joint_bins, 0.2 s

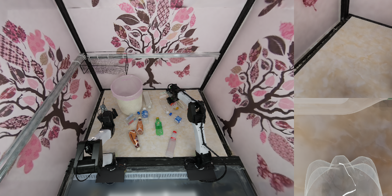R joints 12 141 117 -45 2 -15, 553 -194 33, 38 5 -92, 42 -90 13, 58. L joints 3 74 24 29 -21 -12, 359 389 146, 84 42 -35, 47 -88 4, 89. Camera -125 54 897, 64 0 -77, -1 -100 -1

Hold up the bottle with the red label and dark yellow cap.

128 127 129 127 128 127 143 128 128 128 128 128 128 255
